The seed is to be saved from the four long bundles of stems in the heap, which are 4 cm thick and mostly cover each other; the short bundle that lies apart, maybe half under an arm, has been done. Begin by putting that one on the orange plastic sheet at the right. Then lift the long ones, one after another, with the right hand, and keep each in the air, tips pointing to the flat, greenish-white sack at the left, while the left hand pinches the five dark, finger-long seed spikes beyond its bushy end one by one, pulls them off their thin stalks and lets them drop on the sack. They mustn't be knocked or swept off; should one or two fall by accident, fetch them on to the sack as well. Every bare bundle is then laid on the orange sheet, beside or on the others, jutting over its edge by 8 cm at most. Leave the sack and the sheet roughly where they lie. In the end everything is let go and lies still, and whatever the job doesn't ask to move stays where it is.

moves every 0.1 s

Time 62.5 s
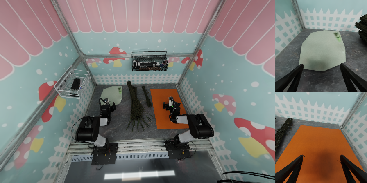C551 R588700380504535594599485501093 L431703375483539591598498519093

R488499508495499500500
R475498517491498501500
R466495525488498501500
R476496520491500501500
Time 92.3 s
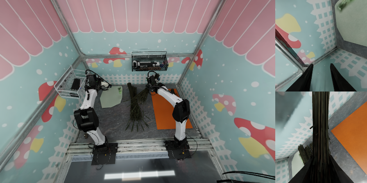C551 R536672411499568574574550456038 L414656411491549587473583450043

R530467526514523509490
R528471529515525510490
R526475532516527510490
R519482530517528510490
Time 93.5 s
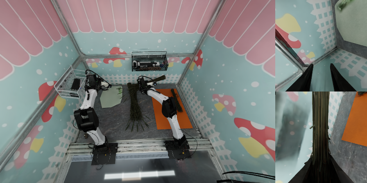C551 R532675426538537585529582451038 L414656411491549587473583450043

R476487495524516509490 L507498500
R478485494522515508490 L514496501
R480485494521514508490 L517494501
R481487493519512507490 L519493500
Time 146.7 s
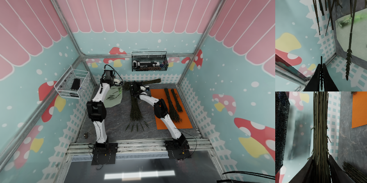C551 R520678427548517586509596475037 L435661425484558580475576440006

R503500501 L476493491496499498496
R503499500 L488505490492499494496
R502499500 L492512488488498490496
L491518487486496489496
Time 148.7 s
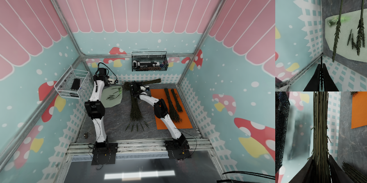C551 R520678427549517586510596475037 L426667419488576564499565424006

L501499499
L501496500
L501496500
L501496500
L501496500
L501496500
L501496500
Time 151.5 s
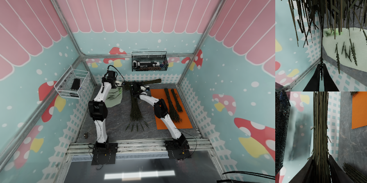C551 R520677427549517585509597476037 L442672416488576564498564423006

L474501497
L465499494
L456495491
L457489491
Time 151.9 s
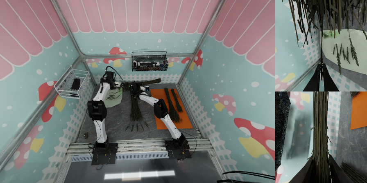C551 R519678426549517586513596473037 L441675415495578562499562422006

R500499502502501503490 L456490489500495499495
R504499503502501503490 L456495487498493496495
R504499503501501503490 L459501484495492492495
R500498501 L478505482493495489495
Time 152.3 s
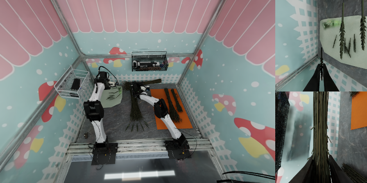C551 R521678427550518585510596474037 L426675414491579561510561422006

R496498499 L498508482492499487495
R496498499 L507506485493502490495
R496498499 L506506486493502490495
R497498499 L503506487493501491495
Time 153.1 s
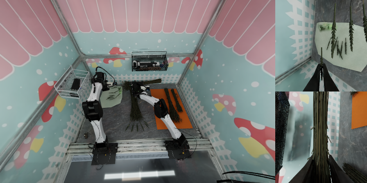C551 R521677427549518585509596475037 L426678410502584555522553418006

L501509489494502493495
L502506490495502495495
L502504491496503497495
L502504491496503497495
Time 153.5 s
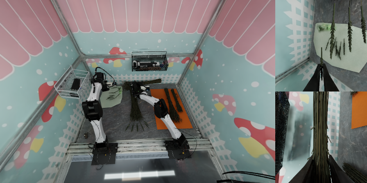C551 R520677427549518585509596475037 L426679410504584553524551417006

L502504491496503497495
L501504493496502498495
L500502495498502499495
L501501498
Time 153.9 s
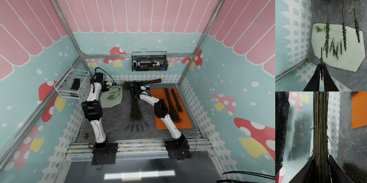C551 R520677427549518585509596475037 L426680408507586551525548416006

hold
hold
hold
hold
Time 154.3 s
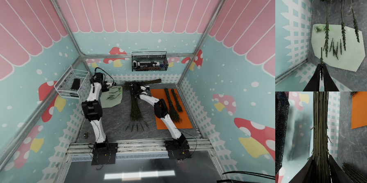C551 R520678427549518585509596474037 L426680408508586551523548415006

hold
hold
hold
hold
L500501500500500500534
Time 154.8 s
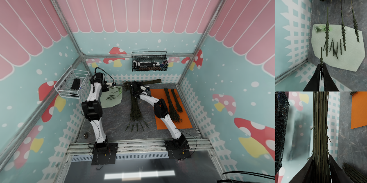C551 R520678427549518585509596474037 L426680408508586551523548415011

L500501500500500500534
L512506502500501501523
L524510504
L536508507
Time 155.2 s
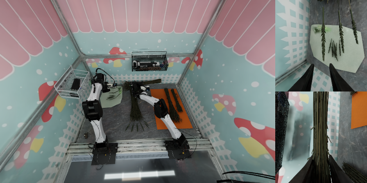C551 R520678427549518585509596474037 L429683408508587549522546414039

L545501512
L535496512
L523496511502497501494
L515495511502496501494
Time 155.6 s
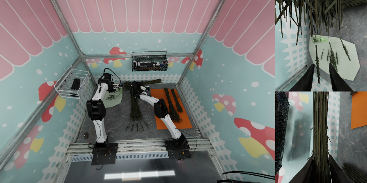C551 R520678427549518585509596474037 L442683409510587549519546413035

L507494509502495501487
L504494507502496501490
L504496505501497501471
L502496504501497501476
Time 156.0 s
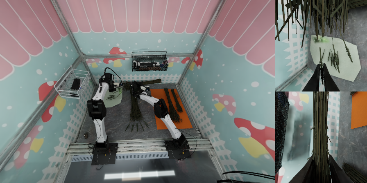C551 R520678427549518585509596474037 L443683410509586550520547414008

L502497504501497501493
L502498503500498501495
L502498503500499501495
L502499502500499501495
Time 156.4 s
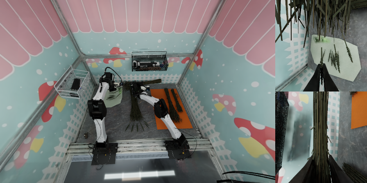C551 R521678427549518585509596475037 L443682411507586550522548415006

L487499497
R498499499 L473499492
R498499499 L463500487
R499499499 L455500483501500500495
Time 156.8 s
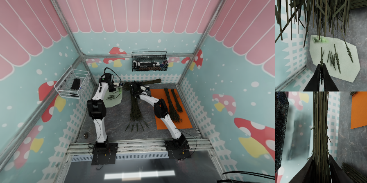C551 R519678427548518586511596473037 L442683410511587549522546414006

R501498501 L457496486
R504498503 L461501487503494499495
R510498506502503501490 L465506488504491497495
R511498506502503501490 L465509486504489496495
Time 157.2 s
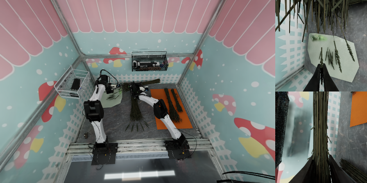C551 R518678426547518586511596473037 L436686406514586549526545414006

R510497505502503501490 L469510486503488495495
L486501493505492494495
R491500495 L497492497507495493495
R485501493 L499486499509496493495
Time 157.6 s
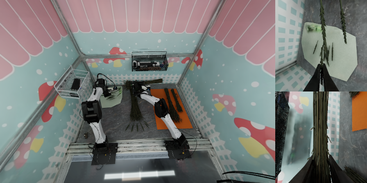C551 R524678429551517584508596475037 L429694402512587548535541416006

R488501494 L500487497508497493495
R495501497 L500489496507497493495
L498491496506497493495
R504501502 L498490496506497493495
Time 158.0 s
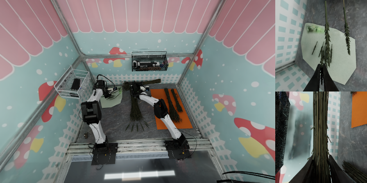C551 R519677427548517586509596475037 L430695401514585550540542418006

R503501502 L498487497506498495495
R503501502 L498484498506499496495
R503501501 L498483499506500497495
R502501501 L499484498505500497495
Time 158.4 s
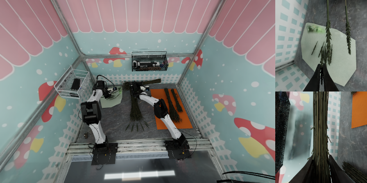C551 R519677427549517586510596475037 L430696401515584552542542419006

L498485497505500497495
L499487498504500498495
L499492499
L501498500
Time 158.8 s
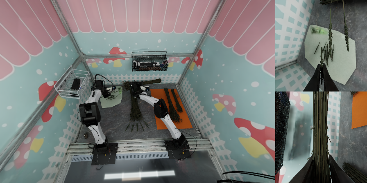C551 R520677427549517586510596475037 L429691401516581556543545422006

L501503500
L500503499
L500503499
R500502500 L500503499
R500502500 L500502500
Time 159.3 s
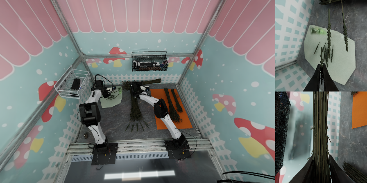C551 R520677427549517586510596475037 L430691401517582555543544421006

R500502500 L499501500
hold
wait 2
L500501500499500500534
L500501501500500500534
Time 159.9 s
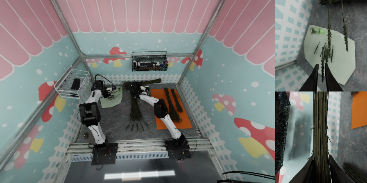C551 R520677427549517586510596475037 L430691401517582555543544421027

L513509501500501500523
L526516502
L526518501
L533507508
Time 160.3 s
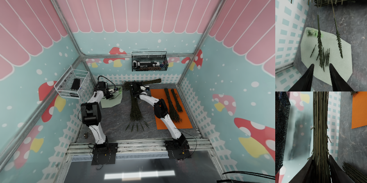C551 R520677427549517586510596475037 L436696400519582554542543420039

L533493516
L525490517503498501500
L521490517502498501495
L515496512500498501495
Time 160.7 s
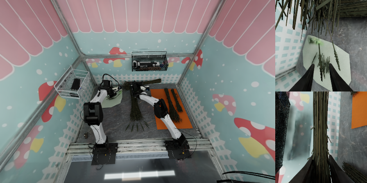C551 R520677427549517585510596475037 L444691404519580556542545421036

L509500509499498501487
L507503505498498501489
L504505502498498501471
L503506502498499502476
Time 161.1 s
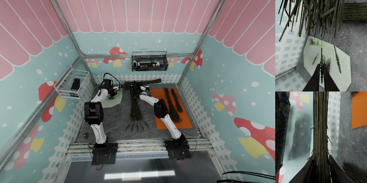C551 R520677427549517585510596475037 L446691405519580557543545422007

L502505503498499502493
L502504503499500502495
L502504503499500502495
L501503501499500501495
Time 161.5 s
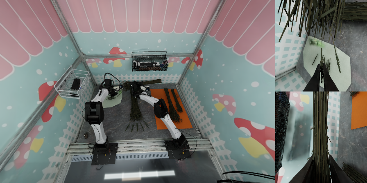C551 R521678427550517585510596474037 L447691406518581556543545421006

L488504496
L478504491
L473505487
L468506487
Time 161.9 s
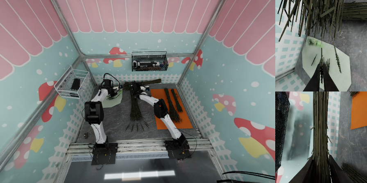C551 R520679427549518585511596474037 L446693405521581555542543420006

R500498500 L465503489
R503495502502501502490 L465499492501498504495
R505495503502501502490 L464498493501496504495
R505495502 L464499492501495504495
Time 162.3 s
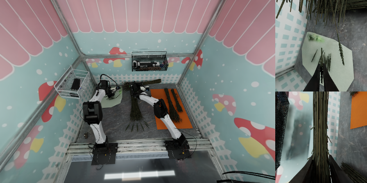C551 R520679427549518585511596474037 L437694404519582555543543421006

R500495500 L477497493501498502495
R496496497 L488497493
R496496497 L491495494
R496497497 L492495494
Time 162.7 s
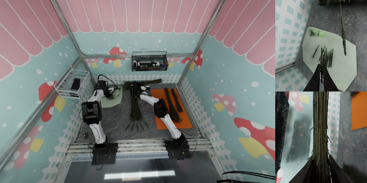C551 R521678428550517585510596475037 L433695403517582555544544421006

R496497497 L493495494
R497498497 L495495494
R499498498 L498495494
R501497499 L499495494
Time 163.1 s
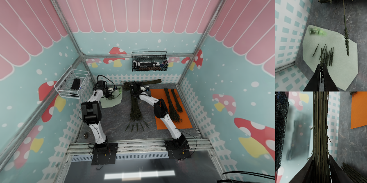C551 R520679427549517585510596474037 L431695403516582554543543421006

R502496500 L499494495
R502495500 L500492498
R502495500 L501491499
R502495500 L502495500
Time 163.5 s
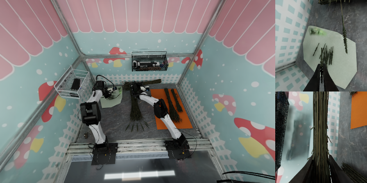C551 R520679427549517585510596474037 L431694402517582555543544421006

R501496501 L501499500
R501498501
L500502500
hold
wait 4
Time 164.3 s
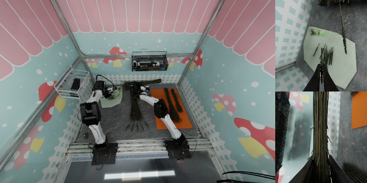C551 R520678427549517585510596475037 L431693402518581556543544421006

L500502500500500500540
L501502500500500500540
L509513495501497497540
L517522490503494493518
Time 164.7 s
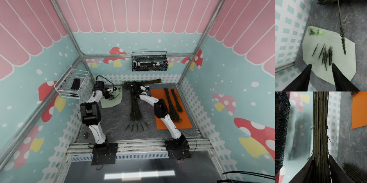C551 R520677427549517585510596475037 L431695401518581555543544421051

L521524488503493491511
R500503500 L525519493506491490500
R500503500 L527512500510490489500
R500503500 L525509501511490489500
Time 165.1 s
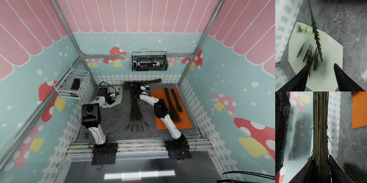C551 R520677427549517585509596475037 L439709392521581555553537424062

R500503500 L531488516510492492484
R500503500 L538467533509495495484
R500503500 L534458537509496497479
R500503500 L524464532506496499487
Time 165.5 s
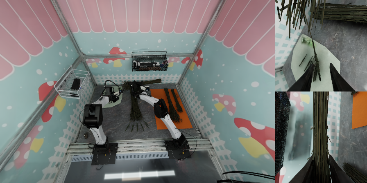C551 R520677427549517585509596475037 L451701399525574563556542428037

R500503500 L508488515500495499483
R500503500 L500504505496495500489
R500502500 L498510502495495500471
R500502500 L498509503496496501477
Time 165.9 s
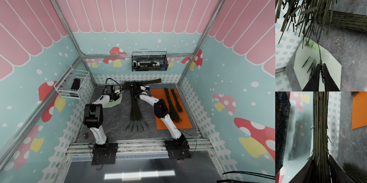C551 R520677427549517585510596475037 L452698401524574563558541430007

R500502500 L498506504498496501493
L500506504498498501495
L499506503498499502495
R499502500 L499505502498499502495
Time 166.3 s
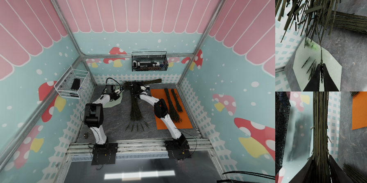C551 R521677427550517585510596475037 L452698402524574563559540430006

R498502500 L486508494
R497502499 L473511486
R497502499 L463514480
R498501500 L453516475
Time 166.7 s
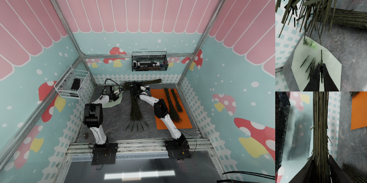C551 R520678427549517585511596474037 L447702399524575561559538429006

R500499502 L446510487499498502495
L458495501503501501495
L473486511506504499495
L481487515505506498495
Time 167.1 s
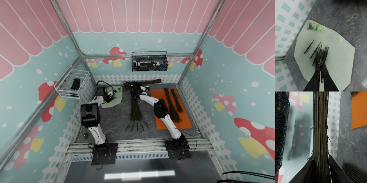C551 R520678427549517585510596475037 L432705398517577561562540432006

L486491514503506497495
L489492511502505497495
L492492508502505497495
L494492506502504497495
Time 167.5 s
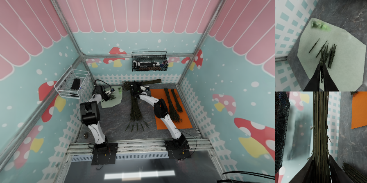C551 R520678427549517585510596475037 L426704402518577561561540431006

L495492505502504497495
L495493505502503497495
L496493505503503496495
R501502500 L496493505503503496495
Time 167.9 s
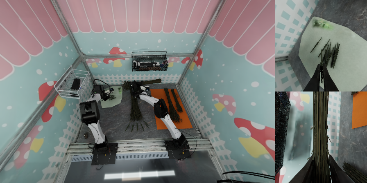C551 R520677427549517586510596475037 L423704404519577561561540431006

R500502500 L496492505503503497495
R500502499 L499491504503504497495
R500502499 L501491503503504497495
R501502500 L503492501503503497495
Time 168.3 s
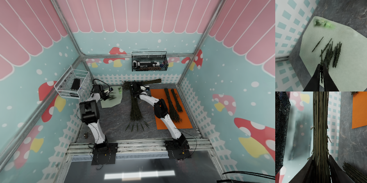C551 R520677427549517586510596475037 L422704405519577561560540431006

R501502500 L502493501502503497495
R501502500 L502493501502503497495
R500502499 L502493501502503497495
R500502500 L502494501502502497495
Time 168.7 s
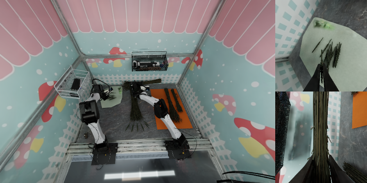C551 R520677427549517586509596475037 L422703405521576561560540430006

R500502500 L502495501502501498495
R501502500 L502496501
R501502500 L501497501
R500502500 L500497501
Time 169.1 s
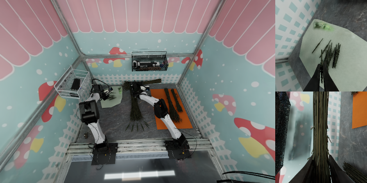C551 R520677427549517586509596475037 L423703405523576561560539430006

R500502499 L499498501
R500502499 L499498501
R501502500 L499498501
R501502500 L499498501
R501502500
hold
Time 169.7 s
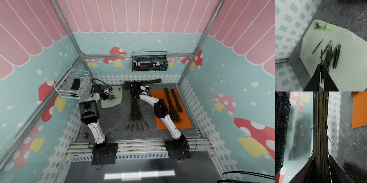C551 R520677427549517586509596475037 L423703405523575562560540430006

R500502499
R500502499
hold
hold
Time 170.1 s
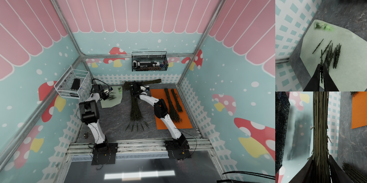C551 R520678427549517585510596475037 L423703405523575562560540430006

hold
hold
R514502496495494499490 L500499499500500500534
R527505493490488499490 L500499499500500500534
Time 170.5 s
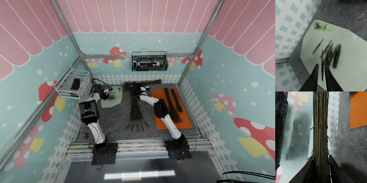C551 R522683425548520585513595470037 L423703405523575562560540430027

R535502489485481498490 L500499499500500500523
R535478493488479502490
R527464494491477504490
R519469492490475501490
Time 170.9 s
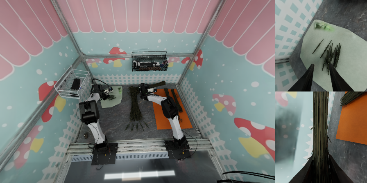C551 R538687421537535586521587455037 L423703405523575562560540430039

R513482489488473498490
R510492487486472496490
R508495485486471494490
R509493484487472493490
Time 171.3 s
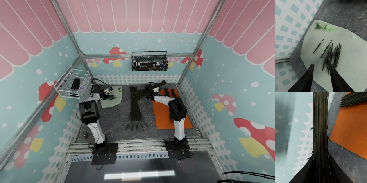C551 R545690417521548585535577447037 L423702405523575562560540430039

R509492482487472491490
R508492481488472490490
R507495479488471490490
R507498476488471489490
